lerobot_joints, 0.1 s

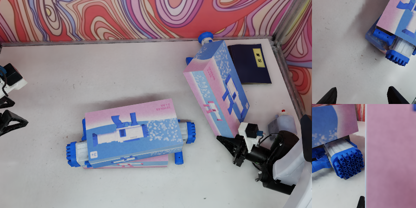R joints -19 125 23 73 -75 -21, 318 -245 33, 53 84 -13, 83 -54 -13, 2. L joints 14 86 89 -80 28 62, 305 301 252, 32 -40 -86, -77 -64 1, 65. Camera 20 -17 795, 49 -3 -87, -3 -100 2
{"right_j1.pos": -18.8, "right_j2.pos": 125.2, "right_j3.pos": 22.8, "right_j4.pos": 73.2, "right_j5.pos": -75.4, "right_j6.pos": -21.3, "right_grip.pos": 2, "left_j1.pos": 14.1, "left_j2.pos": 85.7, "left_j3.pos": 89.0, "left_j4.pos": -79.5, "left_j5.pos": 28.2, "left_j6.pos": 61.7, "left_grip.pos": 70}

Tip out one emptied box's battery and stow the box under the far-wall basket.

{"right_j1.pos": -19.1, "right_j2.pos": 125.6, "right_j3.pos": 23.1, "right_j4.pos": 78.0, "right_j5.pos": -77.8, "right_j6.pos": -19.7, "right_grip.pos": 0, "left_j1.pos": 14.1, "left_j2.pos": 85.7, "left_j3.pos": 89.0, "left_j4.pos": -79.5, "left_j5.pos": 28.2, "left_j6.pos": 61.7, "left_grip.pos": 70}
